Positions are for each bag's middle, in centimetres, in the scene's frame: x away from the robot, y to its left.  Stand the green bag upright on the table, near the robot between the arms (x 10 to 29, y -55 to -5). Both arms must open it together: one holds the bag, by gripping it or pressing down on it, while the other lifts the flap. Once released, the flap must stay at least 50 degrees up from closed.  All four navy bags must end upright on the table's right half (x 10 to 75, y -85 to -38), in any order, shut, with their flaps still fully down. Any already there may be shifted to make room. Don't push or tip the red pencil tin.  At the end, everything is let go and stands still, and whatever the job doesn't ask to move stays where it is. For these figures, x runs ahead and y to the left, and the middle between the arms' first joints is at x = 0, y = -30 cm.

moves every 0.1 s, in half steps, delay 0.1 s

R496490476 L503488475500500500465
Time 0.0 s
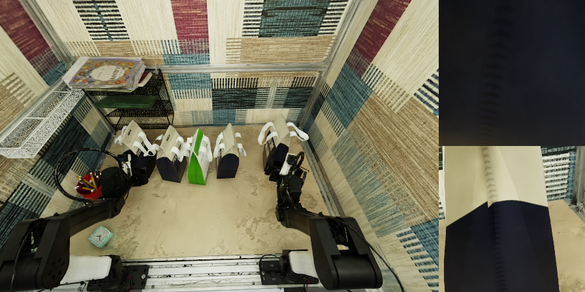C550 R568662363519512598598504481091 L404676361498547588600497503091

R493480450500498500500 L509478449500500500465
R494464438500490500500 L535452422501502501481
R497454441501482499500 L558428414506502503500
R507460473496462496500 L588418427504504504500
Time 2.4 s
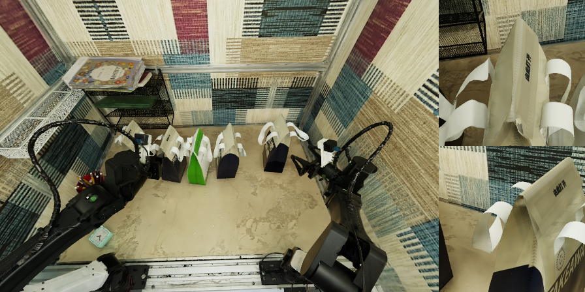C550 R577638356448511585585500552091 L444625345510539591599508486056

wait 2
L504492530501502499500
L508484562501506499500
L515488606500508497500
L520492633501512496500
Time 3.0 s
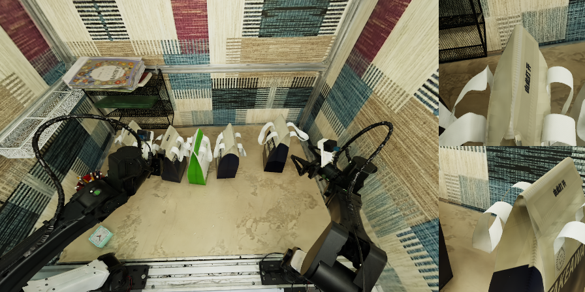C550 R577638356448511585585500552091 L444625353509541591599509486056

L525512619504514496500
L528526593506514494500
L523534554508512494500
L517530534510510493500
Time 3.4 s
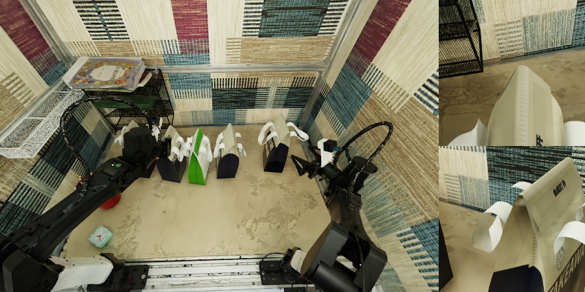C550 R577638356448511585585500552091 L447631370511543589598510483056

L508518517508506494500
L503514511506504494500
L501508507504504496500
L500510506
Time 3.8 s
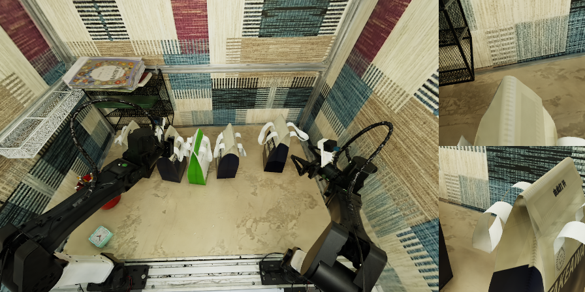C550 R577638356448511585585500552091 L448631371513539591598509482056

L499516504
L497516503
L499514501
L501508501
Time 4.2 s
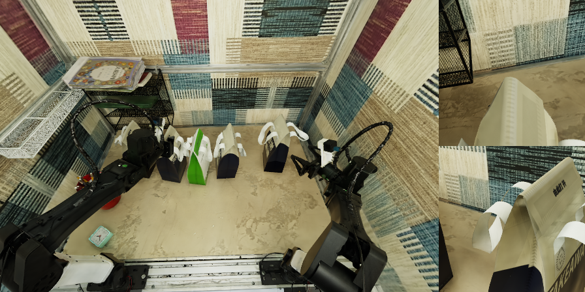C550 R577638356448511585585500552091 L447633372514539591598508481056

hold
hold
hold
hold
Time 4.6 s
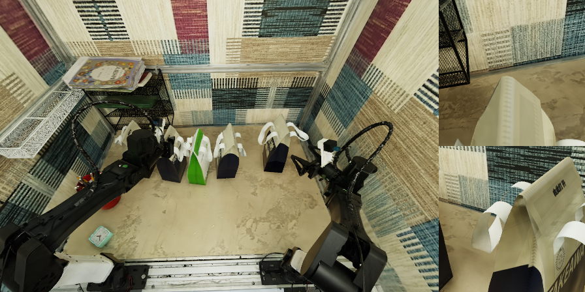C550 R577638356448511585585500552091 L448633372515539591598507480056

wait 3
L499500499499498501495
L499500499499498501495
L499500499499498501490
L500500500497500500490
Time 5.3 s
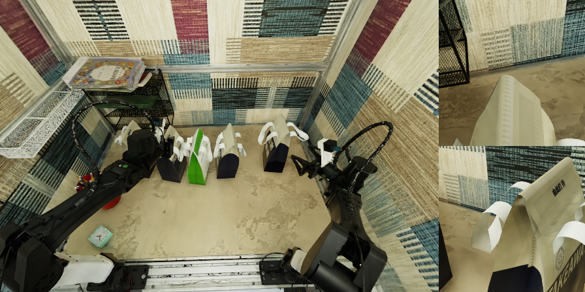C550 R577638356448511585586500552091 L448633372515539591598508480049

L500500500497500500490
L500500500500500500490
L500494500501500499490
L500492500501500499490
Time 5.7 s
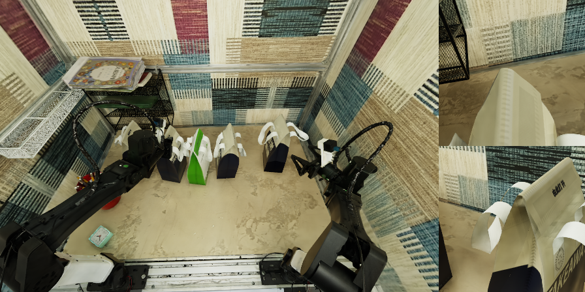C550 R577638356448511585586500552091 L448634372515540590598508480037

L500492500501500499490
L500492500501500499495
L500492500501500499495
L500492500501500499495
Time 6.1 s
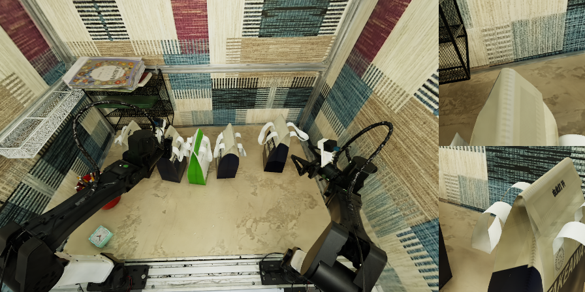C550 R577638356448511585586500552091 L448634372515540590598508480036

L500492500501500499505
L500494500
L500494500
L500494500
L500494500
L500494500
L500494500
L500494500
L500494500
L500494500
L500496500
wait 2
L499474493
L497450486501496499500
L490426450501488499500
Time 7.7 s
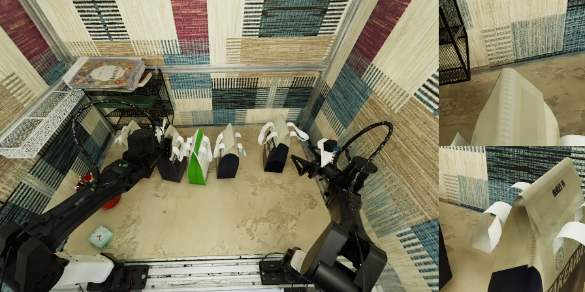C550 R577638356448511585586500552091 L447630371514539591598507481036

L483416418500480500500
L479434380499470501500
L472456361494464503500
L473488354492460506500
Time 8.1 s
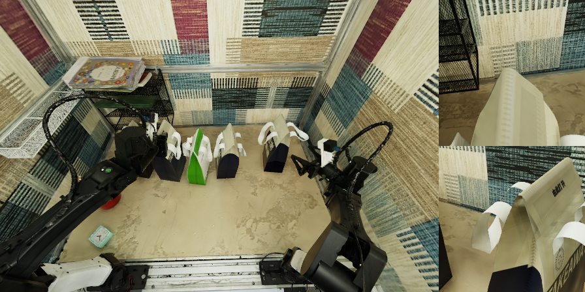C550 R577638356448511585586500552091 L448615356510535593599504488036

L476508354489460508500
L500516373490468510500
L519516388492474511500
L550516417496488513500
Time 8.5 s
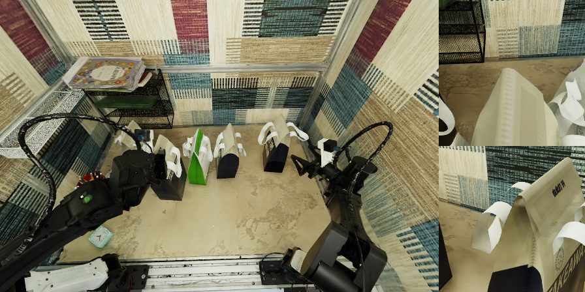C550 R577638356448511585586500552091 L454612333504538593600502494036

L578520439497498514500
L602528466499510516500
L619526483500518514500
L630522494503524511500
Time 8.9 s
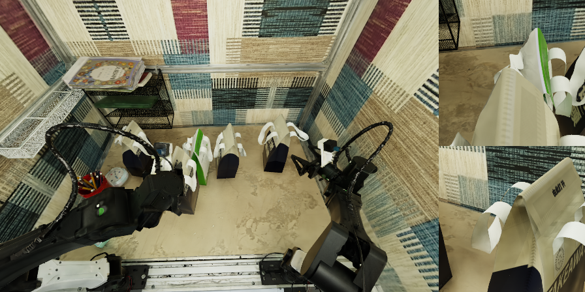C550 R577638356448511585586500552091 L471614325511540591599505486036

L641516500504528507500
L653516503503532506500
L661518506503534506500
L664520509501534507500
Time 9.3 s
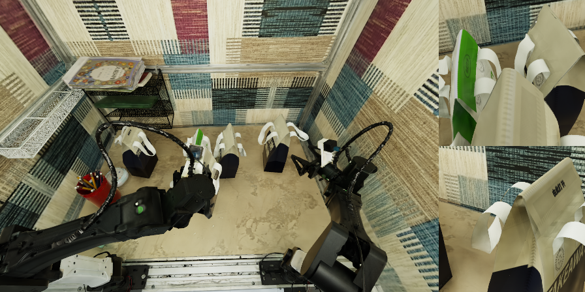C550 R577638356448511585586500552091 L493615326523539589596505473036

L665520510501534507500
L665518513503536508500
L665520516503536508500
L664522517503536508500
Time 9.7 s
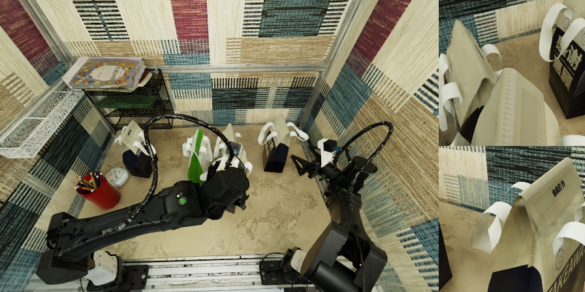C550 R577638356448511585586500552091 L518616330536538585591505459036

L664524520503536508500
L651538521501534510500
L639550523500532511500
L605572517500526514500
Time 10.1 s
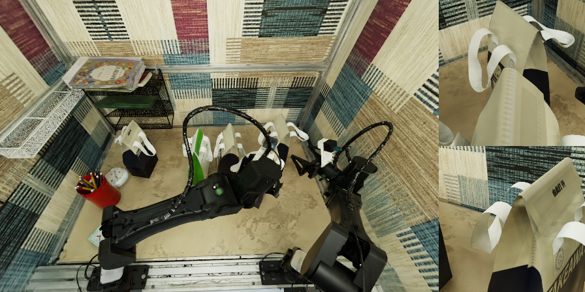C550 R577638356448511585586500552091 L543615333551535578583502445036

L578586516500522517500
L548592511499516518500
L538578507501512513500
L528568506501508507500
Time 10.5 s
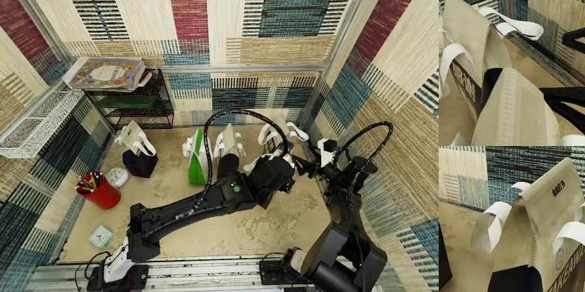C550 R577638356448511585586500552091 L552624335556538574578505438036

L521572504501504507500
L516564504501504507500
L510542504501502507500
L508526503
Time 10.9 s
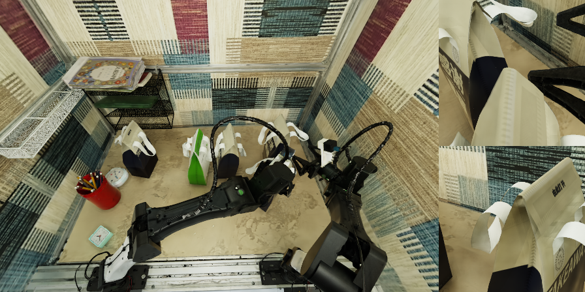C550 R577638356448511585586500552091 L554631335556539573577506437036

L507518504
L506520503
L506520503
L504520504
L504522504
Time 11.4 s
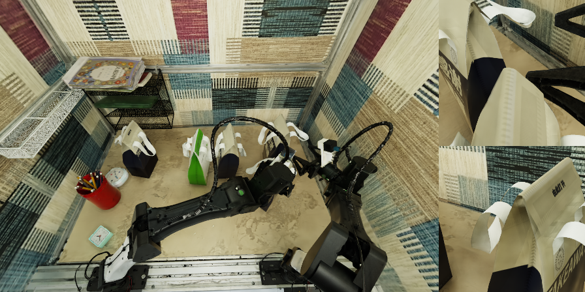C550 R577638356448511585586500552091 L554630335557538573577506437036

L503524503
L503524503
L501518501
L500512500
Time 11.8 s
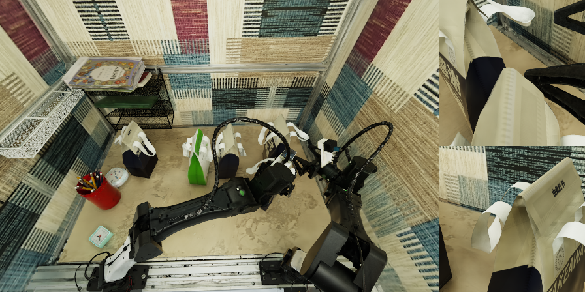C550 R577638356448511585586500552091 L555632335556539573577508436036

L497506500
hold
hold
L497496500
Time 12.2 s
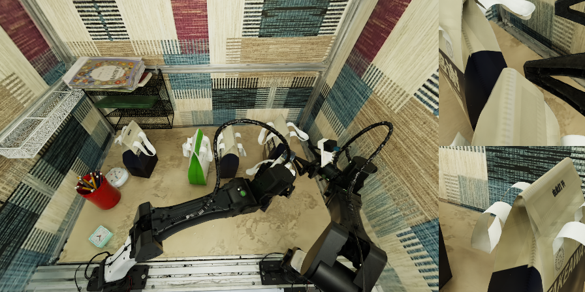C550 R577638356448511585586500552091 L555634335556540573577508436036

L499494499
L499494499
L499494499
L499494499
L499494499
L499494501
L497494500501500499520
L497494500501500499520
L500496500501500499513
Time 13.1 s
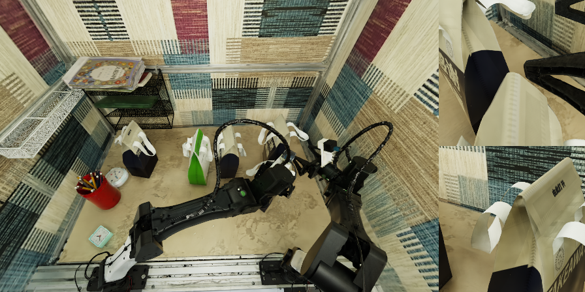C550 R577638356448511585586500552091 L555634335556540573577508436055

L497494500
L497492500
L497492500
L494462494
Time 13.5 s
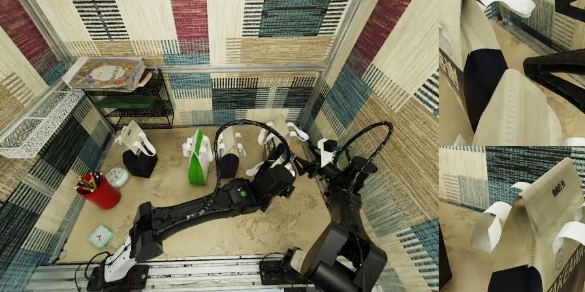C550 R577638356448511585586500552091 L555635335556540573577509436055

L490432487
L470402470500494497500
L453396456500488497500
L412440446497480503500
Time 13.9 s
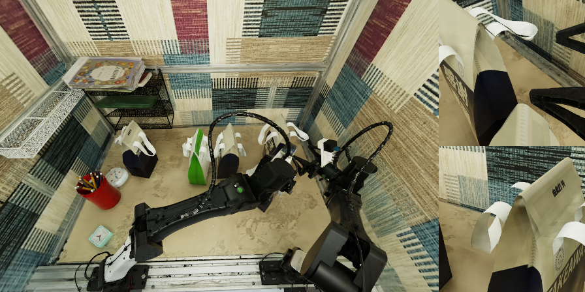C550 R577638356448511585586500552091 L551620334555537575579507439055

L381466440496476504500
L347482463497472500500
L335480493499470493500
L336486517500472489500
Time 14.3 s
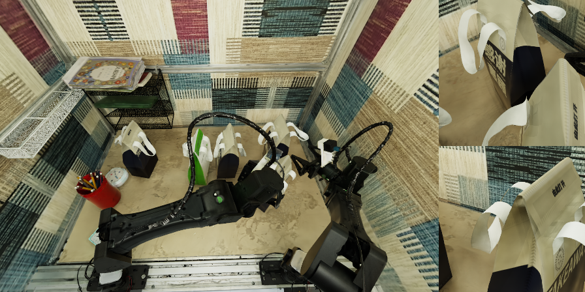C550 R577638356448511585586500552091 L527619326545540580584510447055

L342492531501474487500
L346500541500476489500
L350504542500478489500
L356504539499480490500
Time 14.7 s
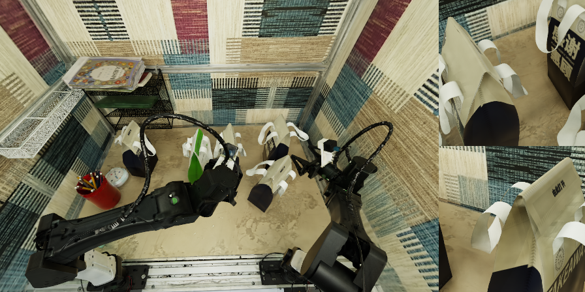C550 R577638356448511585586500552091 L503619332536539585590509458055

L357506538499484493500
L360508535499488493500
L363514532497492494500
L364516531497492497500
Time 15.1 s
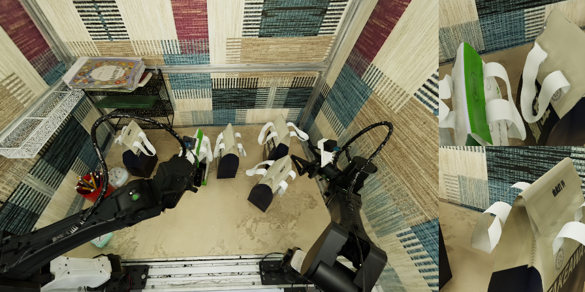C550 R577638356448511585586500552091 L475620339525538589596505471055

L368516530497494497500
L371516527496496499500
L373518525496498499500
L374518524496498499500
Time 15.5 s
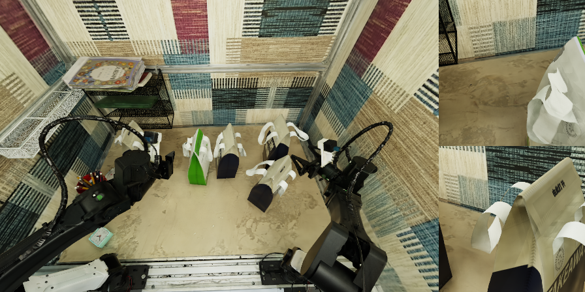C550 R577638356448511585586500552091 L448621345515537592598503483055

L378522522496500499500
L383522524496500499500
L384520525494502497500
L398516525497506497500
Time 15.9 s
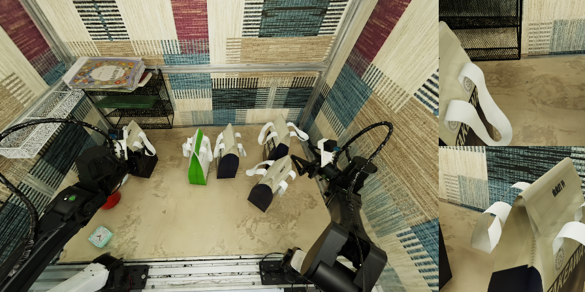C550 R577638356448511585586500552091 L417623349501538592600502498055

L412514525497508497500
L446514523499514496500
L467514521499514496500
L496510518499516496500
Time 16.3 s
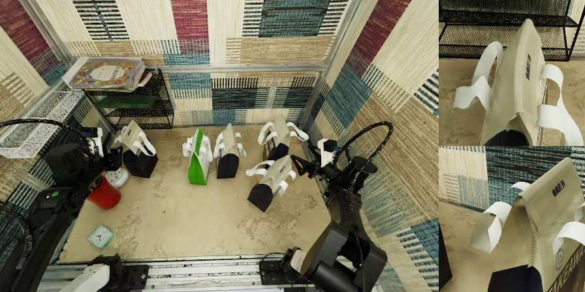C550 R577638356448511585586500552091 L403625351499539592600501501055

L510506513500514497500
L518504510499514499500
L514504509499510499500
L511504508499508499500
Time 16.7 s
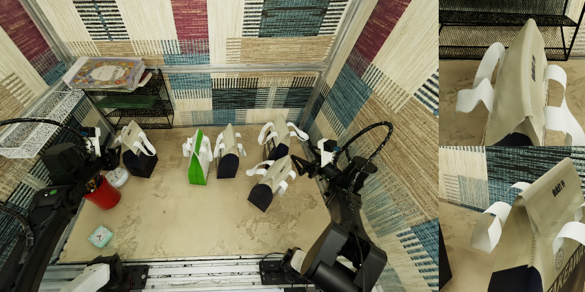C550 R577638356448511585586500552091 L403625352502539592600501497055

L511504508499508499500
L508504506499506499500
L507498504
L503494503
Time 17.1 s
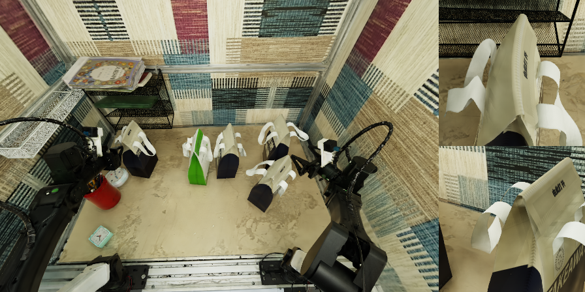C550 R577638356448511585586500552091 L405626353505540591600500494055

L501494501
L499494501
L500492500
L499492501
L499494501
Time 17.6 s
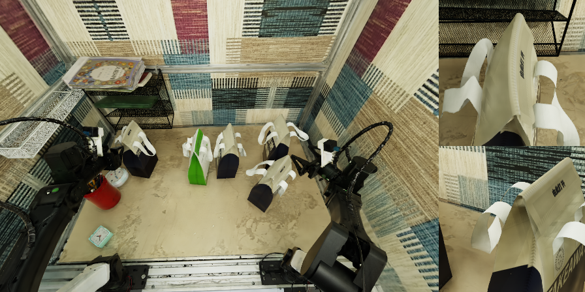C550 R577638356448511585586500552091 L405626353506540592600500494055

hold
hold
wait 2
L501494530
L503486562500502500500
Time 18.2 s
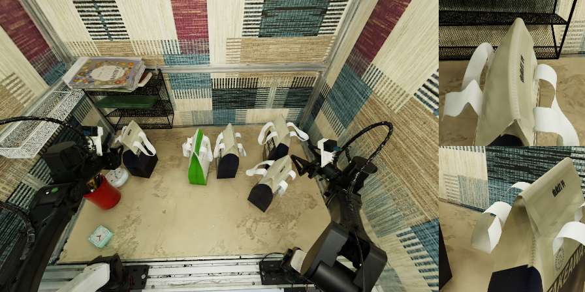C550 R577638356448511585586500552091 L405625354506540592600500494055

L506488607
L511496633501504499500
L513518617
L510534592
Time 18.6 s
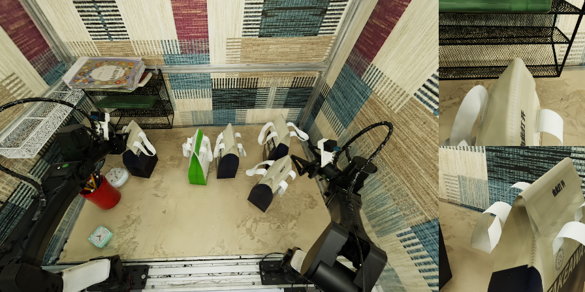C550 R577638356448511585586500552091 L406626373509541591600499491055

L506542551
L504538530506498500500
L503526514
L503526506
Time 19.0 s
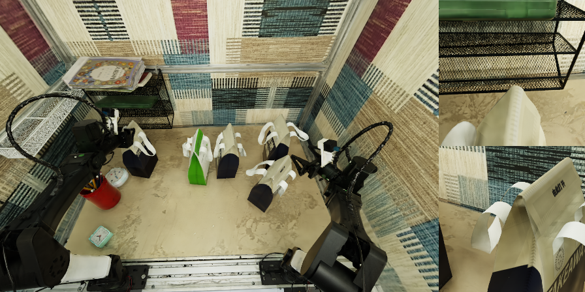C550 R577638356448511585586500552091 L406631380509539592600500490055

L503522503
L503522500
L503528497496498499500
L504530496493498499500
